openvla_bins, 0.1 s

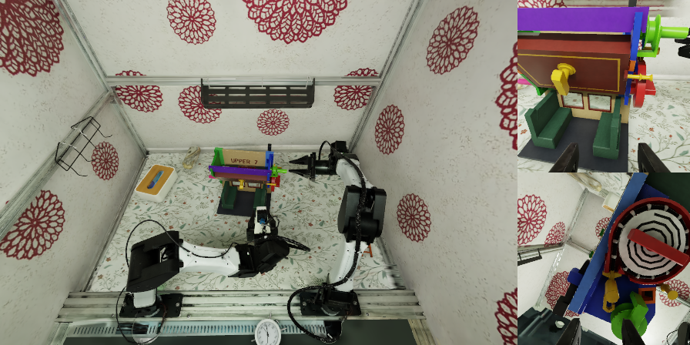R 136 -23 865, -96 -3 29, -10 96 -24, 30. L 8 147 778, -4 -71 70, 100 -4 2, 45. Camera 879, 0 -64 -77

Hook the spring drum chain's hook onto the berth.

128 128 128 129 128 128 81 128 128 128 128 128 128 123
